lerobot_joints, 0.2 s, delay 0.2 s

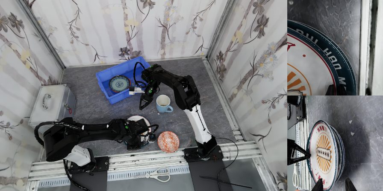R joints 30 134 113 -87 -47 -50, 276 5 100, -57 51 -65, 72 -8 -69, 28. L joints -69 85 44 -36 6 21, 80 44 34, -2 -22 -97, -100 4 1, 8. Camera -187 17 913, 56 -3 -83, -9 -100 -2
{"right_j1.pos": 30.4, "right_j2.pos": 134.1, "right_j3.pos": 112.8, "right_j4.pos": -86.5, "right_j5.pos": -46.7, "right_j6.pos": -50.0, "right_grip.pos": 29, "left_j1.pos": -69.3, "left_j2.pos": 84.8, "left_j3.pos": 43.7, "left_j4.pos": -36.3, "left_j5.pos": 6.0, "left_j6.pos": 20.8, "left_grip.pos": 9}

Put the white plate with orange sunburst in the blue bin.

{"right_j1.pos": 32.0, "right_j2.pos": 133.4, "right_j3.pos": 108.1, "right_j4.pos": -80.7, "right_j5.pos": -47.4, "right_j6.pos": -47.6, "right_grip.pos": 30, "left_j1.pos": -69.2, "left_j2.pos": 85.5, "left_j3.pos": 43.6, "left_j4.pos": -37.0, "left_j5.pos": 5.4, "left_j6.pos": 20.6, "left_grip.pos": 7}
